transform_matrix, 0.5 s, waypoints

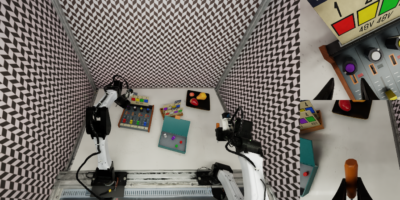R 215 -334 185, 66 0 -75, 0 -100 0, 15. L 469 249 99, 28 -21 -94, -61 -79 -1, 41. Camera -123 71 879, 64 0 -77, -1 -100 0
right matrix: 0.754 0.001 0.657 0.215 0.002 -1.000 -0.002 -0.334 0.657 0.003 -0.754 0.185; gripper: 0.015
left matrix: 0.744 -0.608 0.278 0.469 -0.572 -0.794 -0.205 0.249 0.346 -0.007 -0.938 0.099; gripper: 0.041

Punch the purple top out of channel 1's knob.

right matrix: 0.757 0.001 0.654 0.214 0.002 -1.000 0.000 -0.333 0.654 0.002 -0.757 0.185; gripper: 0.000
left matrix: 0.764 -0.582 0.278 0.475 -0.546 -0.813 -0.202 0.240 0.343 0.003 -0.939 0.073; gripper: 0.042
